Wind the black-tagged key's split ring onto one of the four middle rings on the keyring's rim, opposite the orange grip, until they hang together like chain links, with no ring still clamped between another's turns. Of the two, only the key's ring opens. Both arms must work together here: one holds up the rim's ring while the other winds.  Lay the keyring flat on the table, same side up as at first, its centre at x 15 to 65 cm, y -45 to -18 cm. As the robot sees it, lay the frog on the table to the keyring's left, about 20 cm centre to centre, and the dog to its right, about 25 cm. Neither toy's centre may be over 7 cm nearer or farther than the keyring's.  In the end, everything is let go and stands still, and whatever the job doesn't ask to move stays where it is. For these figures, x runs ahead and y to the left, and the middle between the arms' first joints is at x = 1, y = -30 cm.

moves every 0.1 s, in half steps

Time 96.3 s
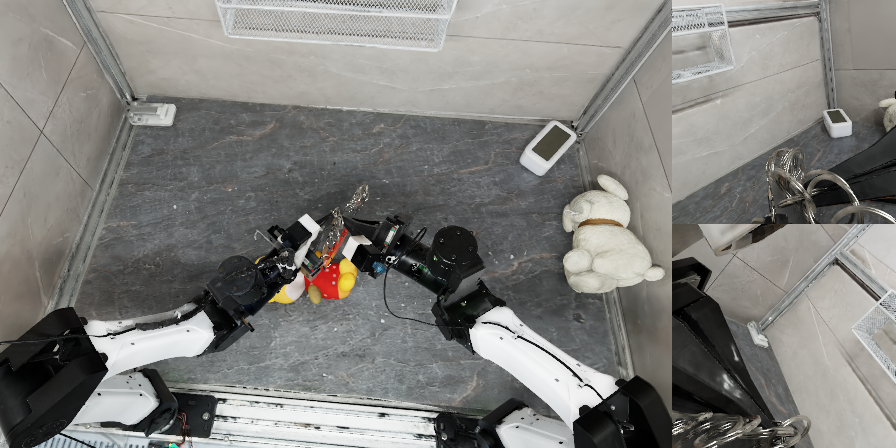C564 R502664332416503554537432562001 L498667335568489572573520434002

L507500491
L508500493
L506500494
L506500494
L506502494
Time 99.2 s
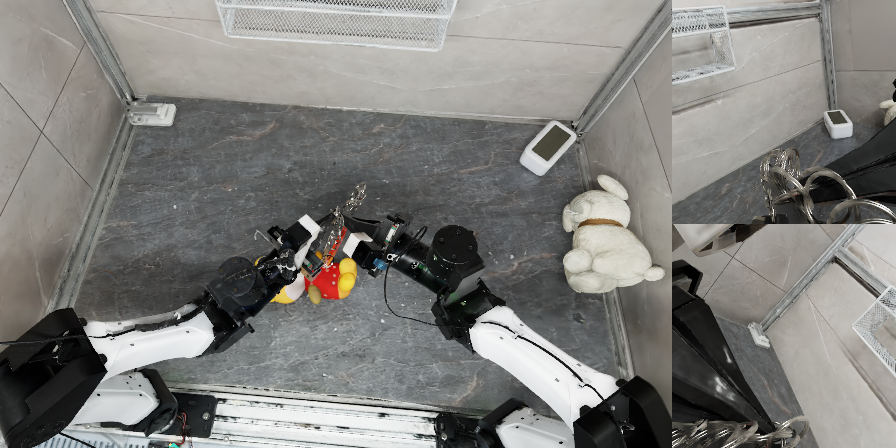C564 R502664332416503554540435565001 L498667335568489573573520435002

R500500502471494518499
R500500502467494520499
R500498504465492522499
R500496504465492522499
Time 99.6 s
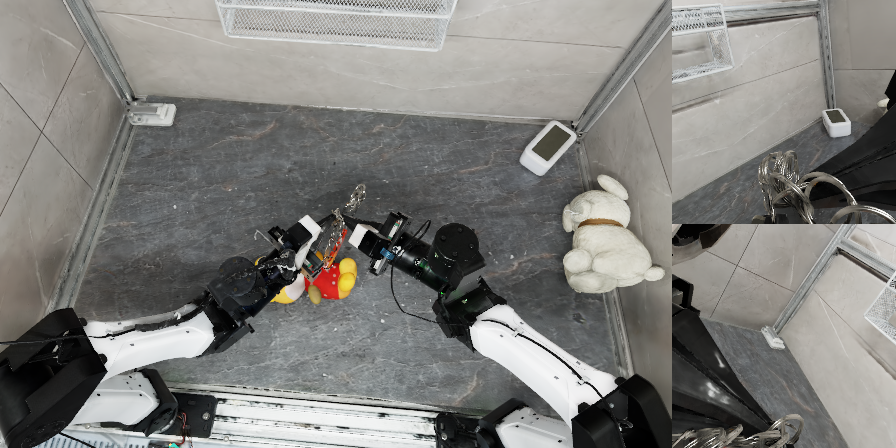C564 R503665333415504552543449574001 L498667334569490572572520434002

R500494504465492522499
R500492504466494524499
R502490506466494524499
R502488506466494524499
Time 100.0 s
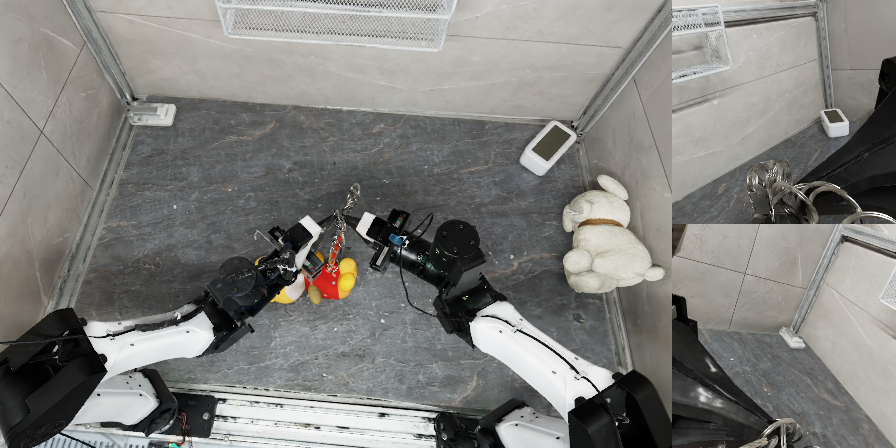C564 R503665333413505549545467583001 L499667334569490572572520434002

R503486508466494524499
R503488508468494524499
R503488510468496524499
R505488512468498524499
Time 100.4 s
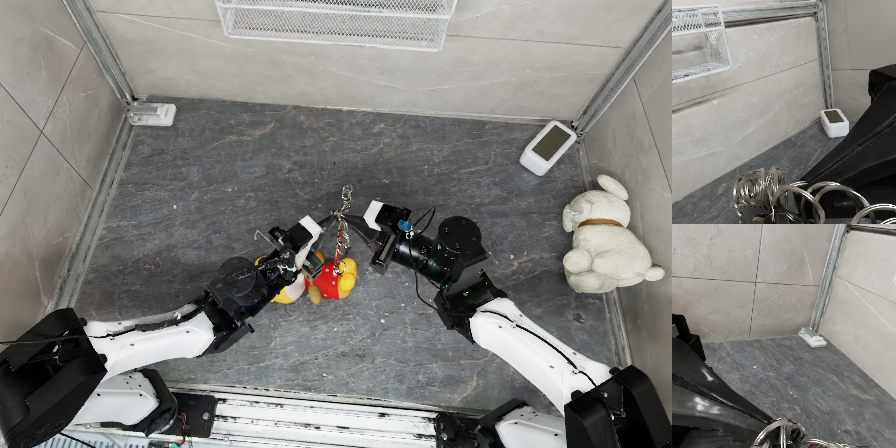C564 R503666333411504546545485588001 L499667334569490572572520434002

R505488512468500524500
R505488514468500524499
R505488514466500524499
R507488516462502525499
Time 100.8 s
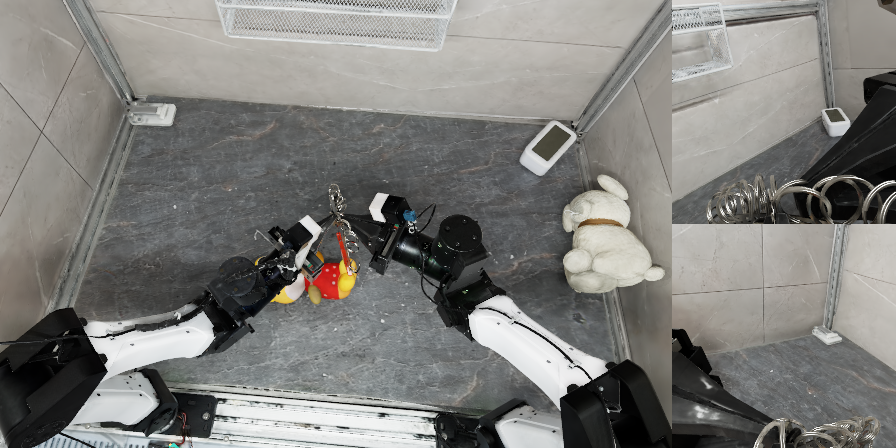C564 R503666333410503544544500590001 L499668334569490572572520434002

R507488514469502520500
R507488514477504518499 L500496500
R507488514485504513499 L500496500
R507488514491504511499 L500496500
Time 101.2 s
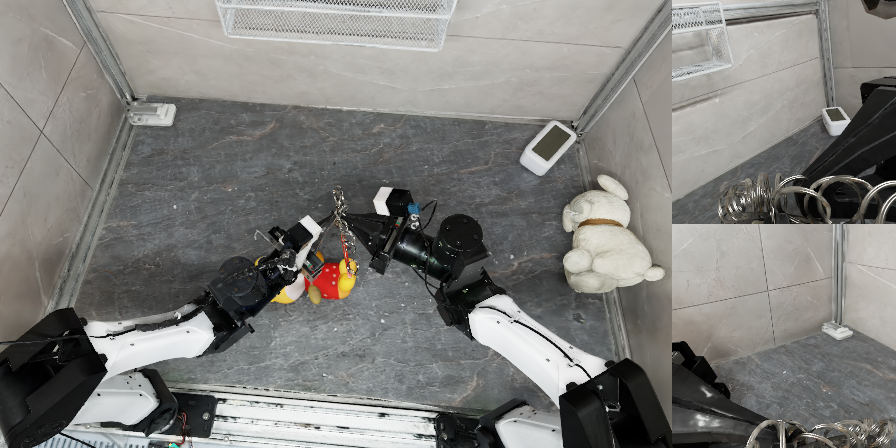C564 R503666333410503543543511589001 L499668334569490572572520434002

R507488514495504508499 L500496500
R507488514498504506499 L500494500
R507488514500506504499 L500496500
R507488516502506504499 L500496500
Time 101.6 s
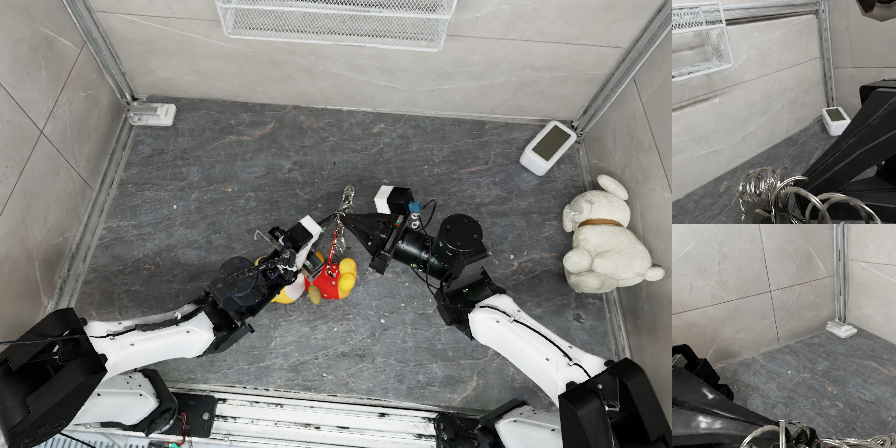C564 R503666333409503542542514589001 L499668334569490572572520434002

R507488516502506504499 L500496500
R507490514502506504499
R507490514502506502499
R507490514502506502499
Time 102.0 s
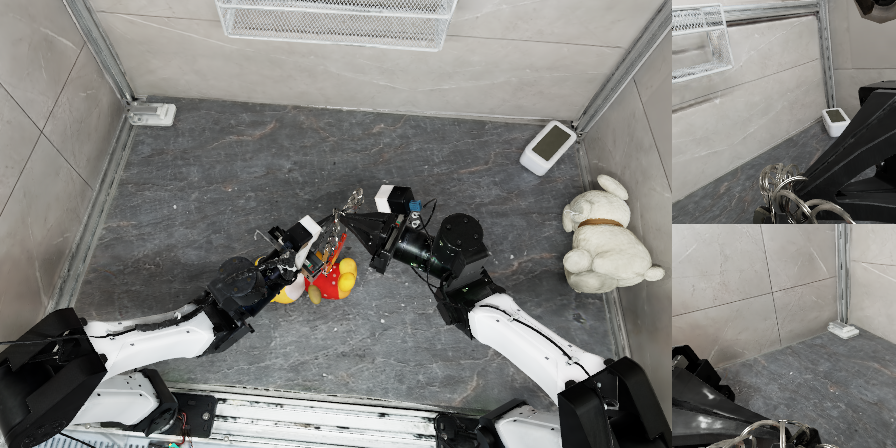C564 R502665333409502542542515590001 L499667334569490572572520434002

R507490514502506502499
R507492514502508502499
R507492514502508502499
R507492514502508502499
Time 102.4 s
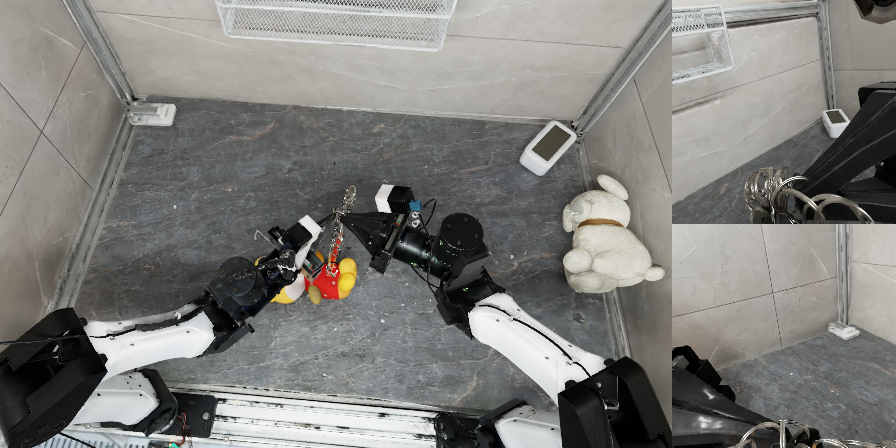C564 R502665333409502542541515590001 L498667334568489572572520434002

R507492514502508502499
R507492512502506502500
R505492512502506502500
R505492512502506502500
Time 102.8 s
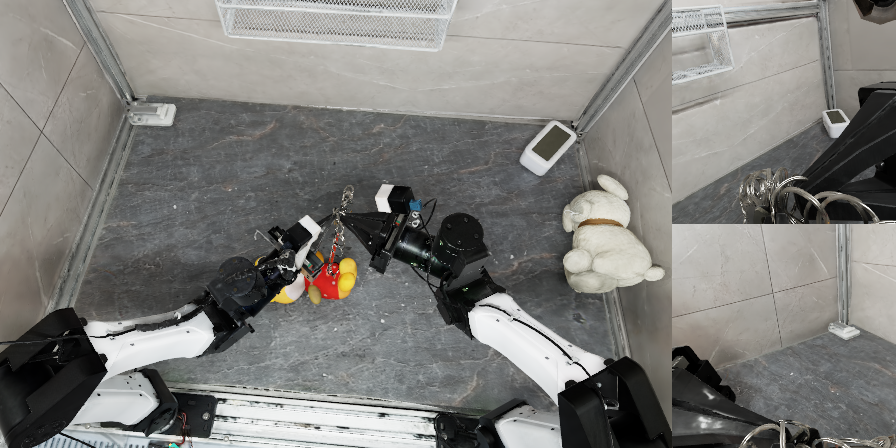C564 R502665333409502542541515590001 L498667334568489572573520434002

R505492510502506502499
R505492510504506502499
R505492510504506502500
R505492510504506502499
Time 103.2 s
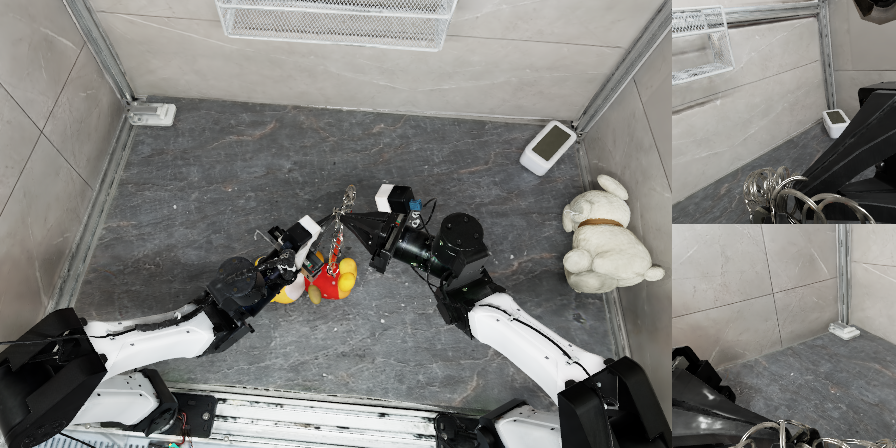C564 R502665333409502542541515590001 L498667334568489572573520434002

R505494510502506502500
R505494510502506502500
R505494510502506502500
R505494510502506502500
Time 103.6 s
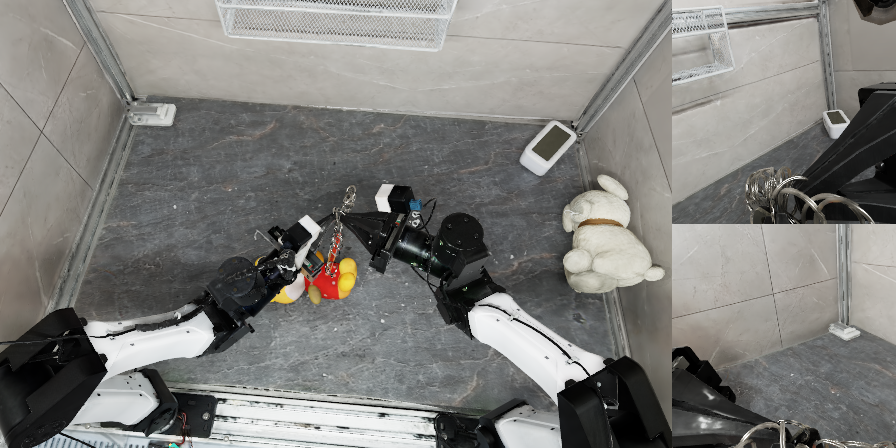C564 R502665333409502541541515590001 L498667334568489572573520434002

R505494510502506500499
R505494510502506500500
R505494510502506500500
R505494510502506500500
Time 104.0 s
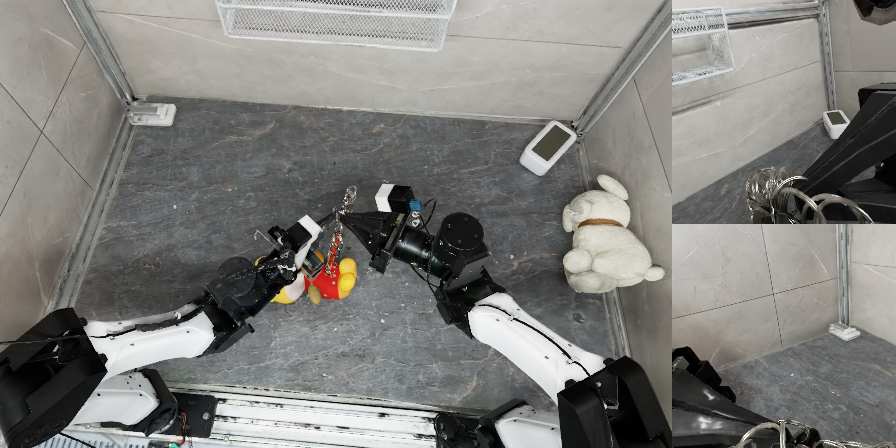C564 R502665333409502541541515590001 L498667334568489572573520434002

R505494510502506500500
R505496510502506500500
R505496510502506500500
R505496510502506500500
R505496510502506500500
R505494510496506504500
R505494510488506507500
R505494510483504511500
R507494512477504514499
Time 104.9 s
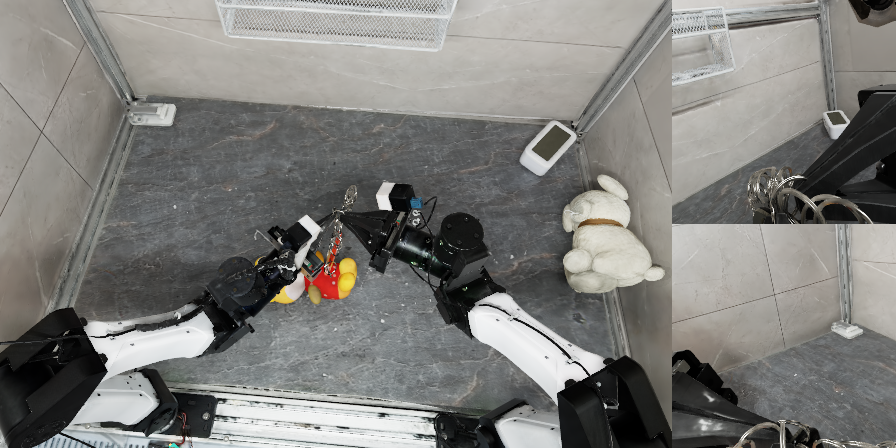C564 R502665333409501541541520589001 L498667335568489572573520435002

R507494512475504514500
R507496512473504514500
R507496512469502516500
R507498512465502518499
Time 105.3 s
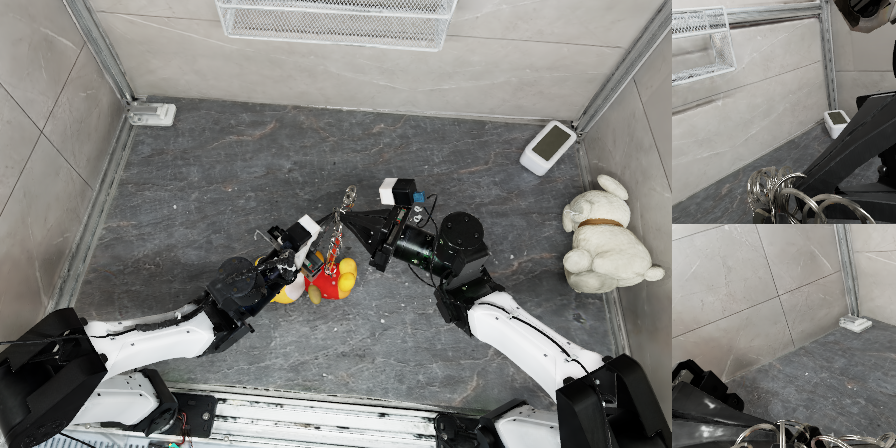C564 R502665333409501541539531587001 L498667335568489573573520435002

R507498512463502519500
R509500511461502519500
R509500511461502519499 L504500498
R509502511459500521499 L504500498
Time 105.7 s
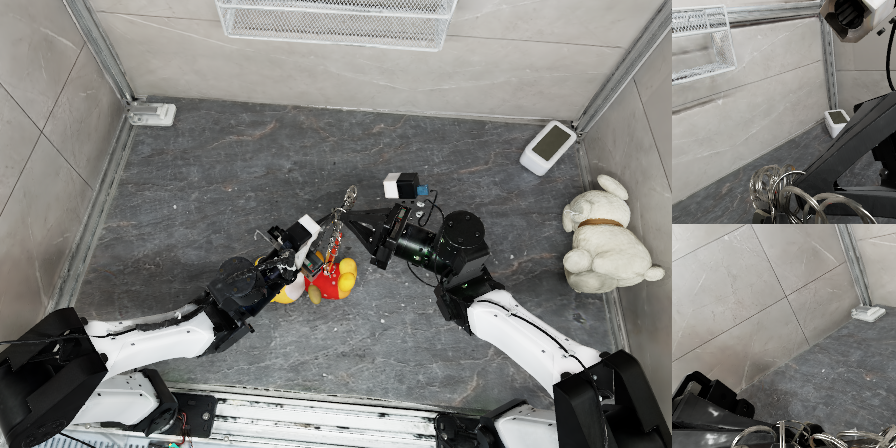C564 R503665334408500539535546582001 L498667335568489573573520435002

R507502510467502516500
R507502510477504512500
R507502510484506507500 L504500498
R507502510488506505500 L504500496
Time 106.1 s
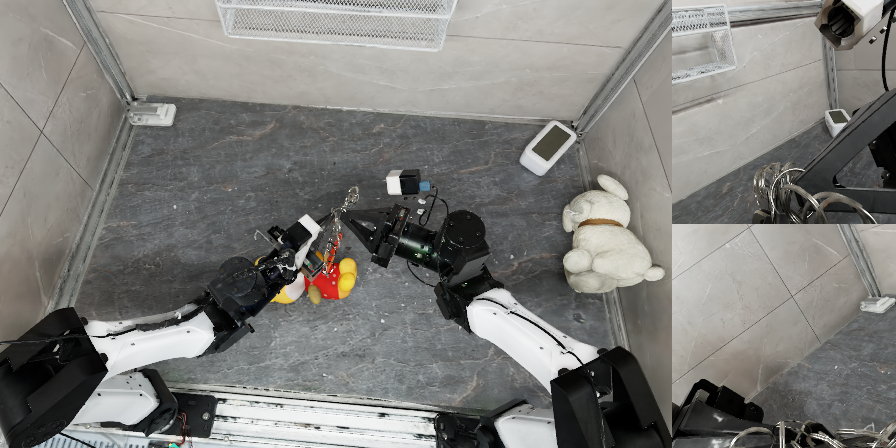C564 R503665334408499538532554578001 L498667335568489573573520435002

R507502510490506503500 L504500498
R507502510492506503500 L504500496
R507502510494506502499 L504500496
R507502510494506500500 L504500496
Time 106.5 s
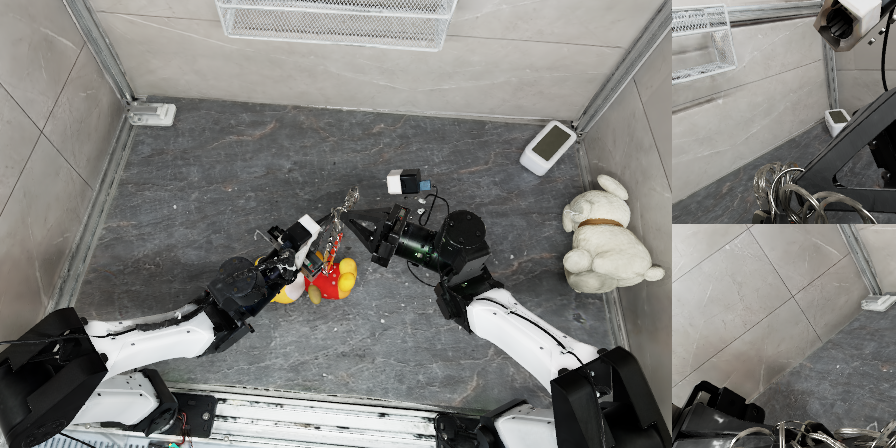C564 R503665334408499538531556577001 L498667335568489573573520435002

R509504509486504505500 L504498496
R509504509479504509499 L504500496
R509506509471502514499 L504500496
R511508509465502514500 L504500496
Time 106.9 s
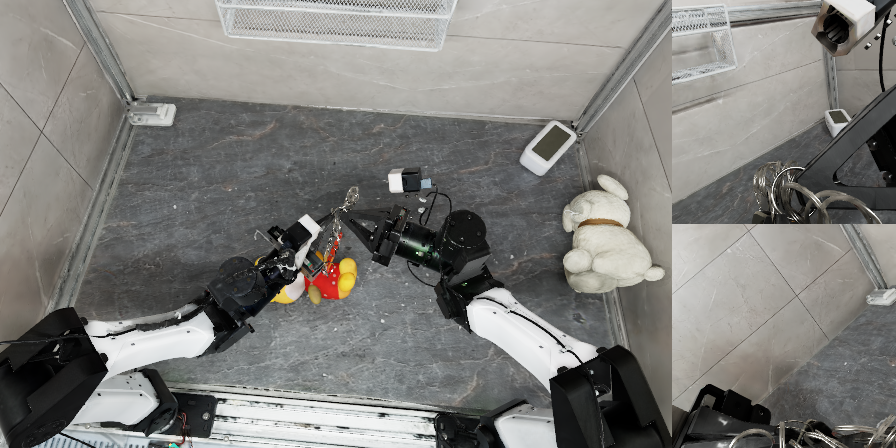C564 R503665334407498537528562573001 L498667335568489573573520435002

R509510509463502517500 L504500498
R511512509463502515500 L504500496
R511514509461502517500 L504500496
R509516509461502517500 L504498496
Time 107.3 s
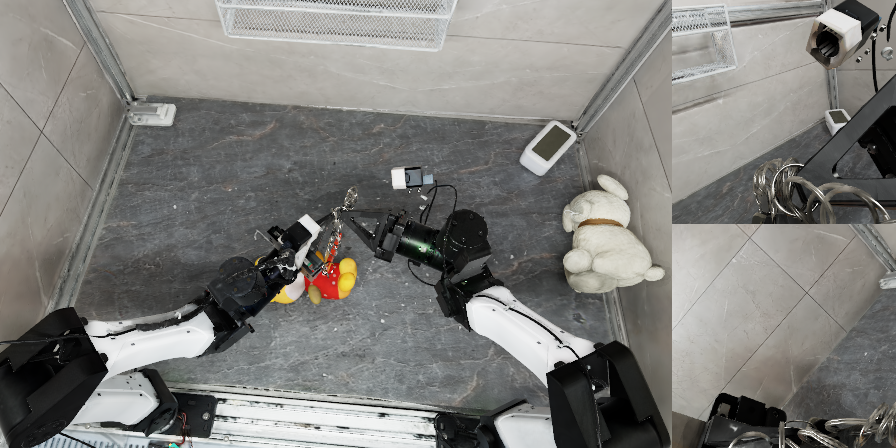C564 R503664334406497535521575563001 L498667335568489573573520435002

R509520507461500517500 L504500496
R509522507459500515500 L504500496
R508524503459500515500 L504500496
R506526504459500515500 L504500496
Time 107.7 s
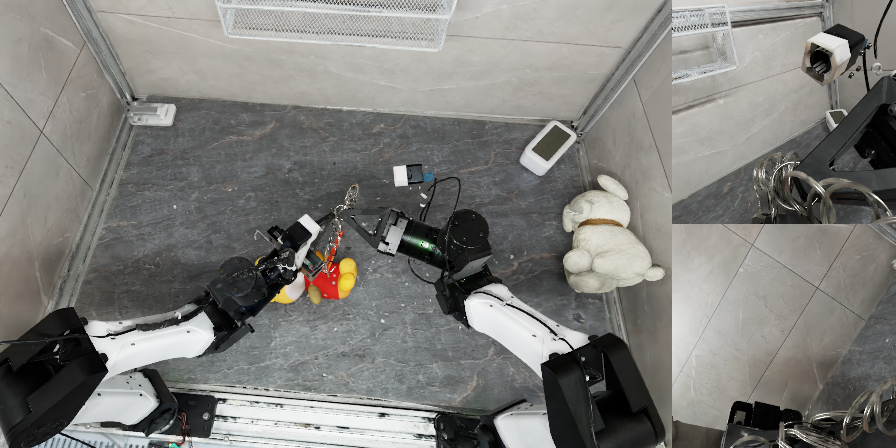C564 R503664334406494533512586550001 L498667335567489573574520435002

R508526503469502510500 L504500496
R508526503478502505500 L504500496
R508526503486504501500 L504500496
R508526503490506499500 L504500496
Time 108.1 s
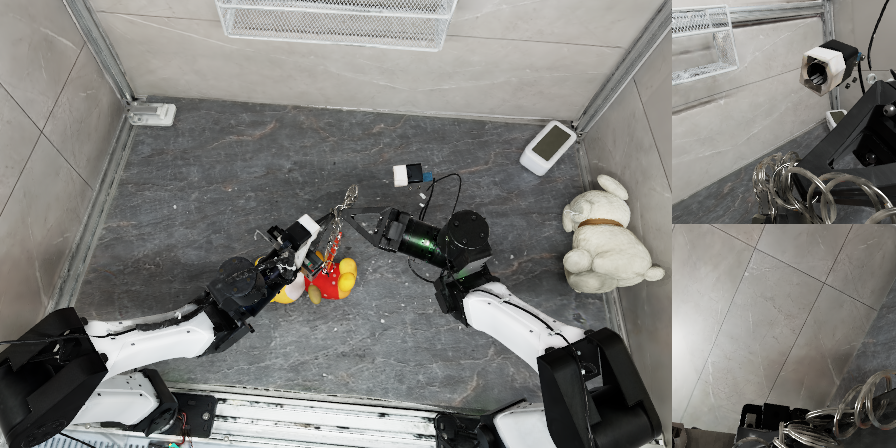C564 R503664334406493532507590542001 L498667335567489573574520435002

R508526501492506497500 L504500496
R508528501492506497500 L504500496
R506526504492506497500 L504500496
R504524504494506496500 L502498498
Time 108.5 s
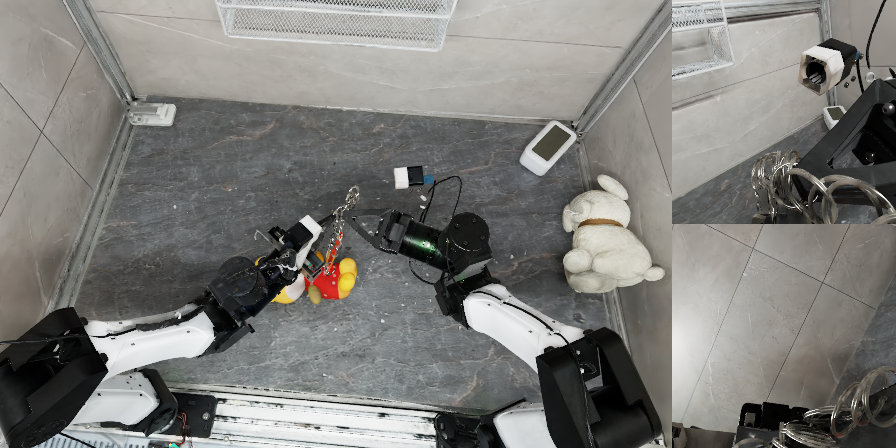C564 R503665334406493533508591541001 L498668335568491573573520434002

R504518504494506496500 L502494498
R502514504496504496500 L500490498
R502512504496504496500 L500486498504502496498
R502510504 L500486498504502496498
R502512504 L500486498504502496498
R502512504 L500486498504502496498
R502510504 L500486498504502496498
R502508504511504491500 L500486498504502496498
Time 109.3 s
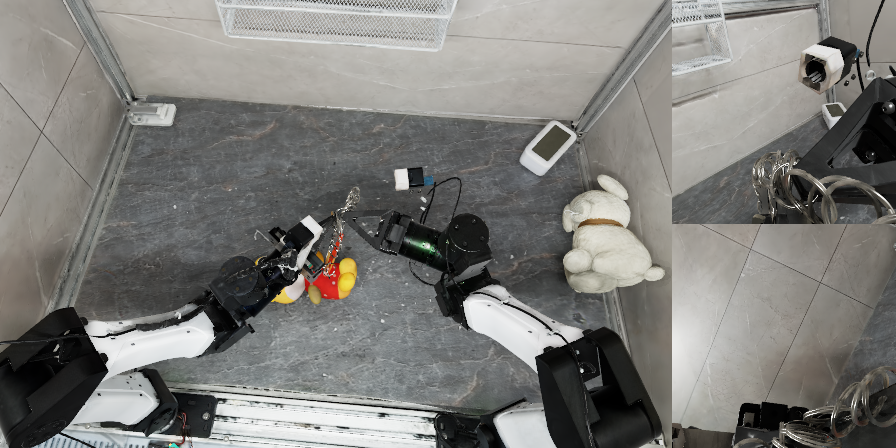C564 R504666334406493533508591541001 L499669335568492572572520434002

R502506504525506484500 L500486498504502496498
R504504502537508479500 L500486498504502496498
R504502502543508477500 L500486498504502496498
R504500502546508475500 L500486498504502494498
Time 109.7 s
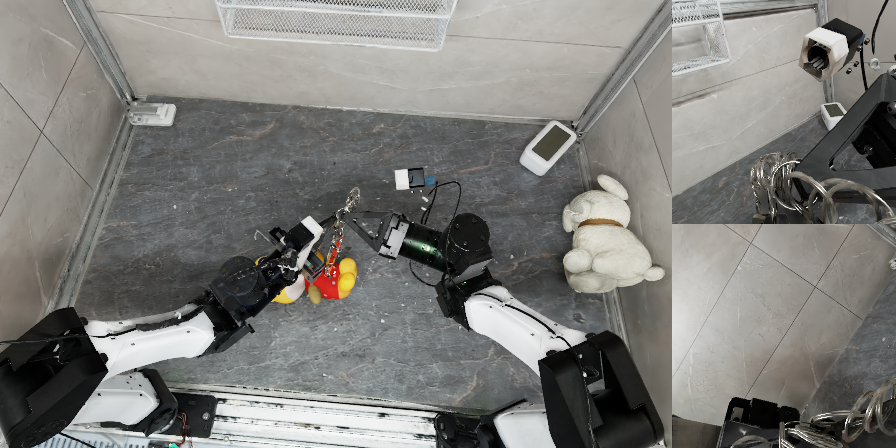C564 R504666334406495534515583555001 L499669334569492572572521433002

R504498502550508474500 L498486500504500494498
R504496504550508474500 L498486500504500494498
R502494504552508474500 L496486500504498496498
R502492504552508474500 L496488502504498496498
